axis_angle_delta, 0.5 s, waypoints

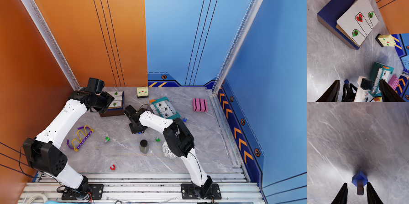R 346 40 42, 25 11 -96, 40 -91 -1, 29. L 405 197 236, 56 -15 -82, 63 -57 53, 61. Camera -134 -58 879, 65 0 -76, 0 -100 0

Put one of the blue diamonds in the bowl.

right position: -0.2 -0.4 -0.9; rotation: -0.62 0.74 -0.26 1.0; gripper: 3.0
left position: 0.0 0.0 0.0; rotation: -0.08 -0.99 -0.13 0.1; gripper: 6.2
